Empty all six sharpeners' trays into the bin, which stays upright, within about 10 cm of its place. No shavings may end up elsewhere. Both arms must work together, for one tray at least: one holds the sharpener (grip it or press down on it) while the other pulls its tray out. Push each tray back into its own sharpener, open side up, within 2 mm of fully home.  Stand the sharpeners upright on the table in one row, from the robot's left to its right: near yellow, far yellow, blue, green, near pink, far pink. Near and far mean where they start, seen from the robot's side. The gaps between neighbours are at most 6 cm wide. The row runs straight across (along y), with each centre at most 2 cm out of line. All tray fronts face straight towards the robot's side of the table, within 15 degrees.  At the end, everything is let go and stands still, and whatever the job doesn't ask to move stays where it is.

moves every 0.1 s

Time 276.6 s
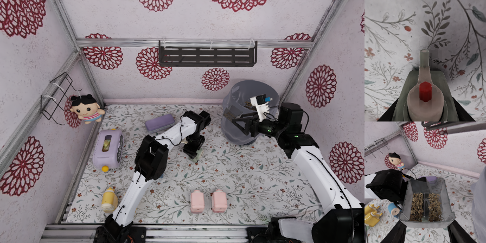C550 R555638378423530557564536568055 L514708378508600495551500586057

R528465530481509510500 L499510500
R531468533481509510500 L499510501
R530479532483508509500 L499510501
R527487529485506508500 L499510501
R524493526487505508500 L499510500
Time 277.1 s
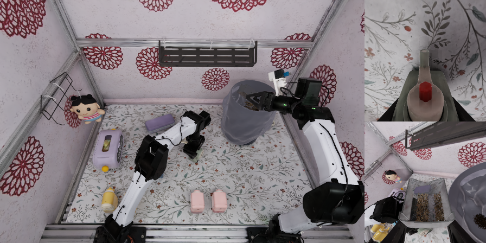C550 R568624393427531561567551554055 L514708378508600495551500586057

R516498518490503506500 L499510501
R516499519491503506500 L499510500
R517499519492503505500 L499510501
R519497522493504505500 L499510500
R518500520494504504500 L499510500
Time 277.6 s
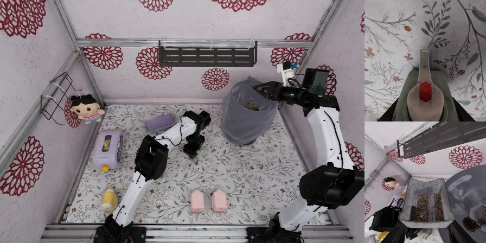C550 R576621401429532563567558546055 L514708378508600495551500586057

R514502516494503504500 L499510501
R510501514496502503500 L499510501
R509501512497501503500 L499510500
R507502510497501502500 L499510500
R506502509497501502500 L499510501
